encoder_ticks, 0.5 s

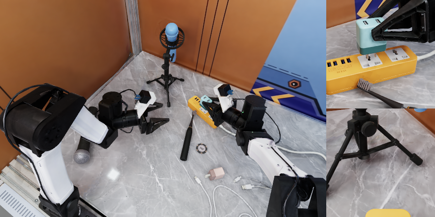R joints 28 152 116 18 -41 -13, 544 111 93, 33 91 -24, 94 -33 2, 26. L joints 6 107 30 62 46 9, 404 226 109, 74 -65 -17, -65 -76 2, 66. Camera 42 7 709, 51 30 -80, 51 -86 0
2368,3782,3366,2254,1584,1904,26,2116,3263,2389,2756,2571,2151,66

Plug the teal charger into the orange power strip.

2370,3801,3368,2252,1586,1903,0,2116,3263,2389,2756,2571,2151,66
